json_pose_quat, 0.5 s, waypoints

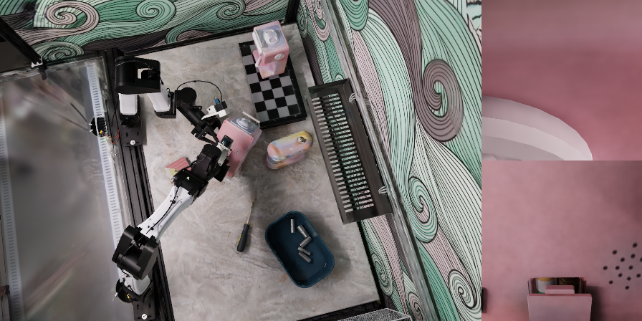R 326 94 126, 43 48 -76, 74 -67 -1, 25. L 321 159 111, 61 -78 -13, -45 -47 75, 47. Camera 343 -236 1417, 3 23 -97, 99 -13 0
{"right": {"position": [0.326, 0.094, 0.126], "rotation": [0.143, -0.859, -0.378, -0.314], "gripper": 0.025}, "left": {"position": [0.321, 0.159, 0.111], "rotation": [0.512, 0.750, -0.018, 0.418], "gripper": 0.047}}

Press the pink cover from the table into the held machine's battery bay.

{"right": {"position": [0.331, 0.101, 0.122], "rotation": [0.146, -0.856, -0.381, -0.316], "gripper": 0.000}, "left": {"position": [0.316, 0.156, 0.107], "rotation": [0.520, 0.754, -0.014, 0.401], "gripper": 0.001}}
